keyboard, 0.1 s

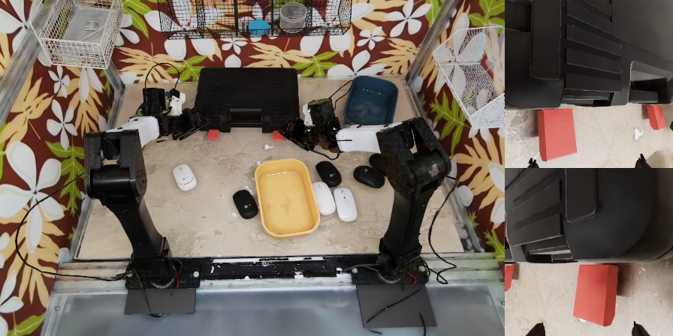R 96 808 616, -57 64 51, 73 69 -5, 56. L -185 771 635, 59 62 52, 74 -67 -3, 56. Camera 869, -2 86 52, 100 2 0

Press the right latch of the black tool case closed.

R> r1 x1 L> f4 x1
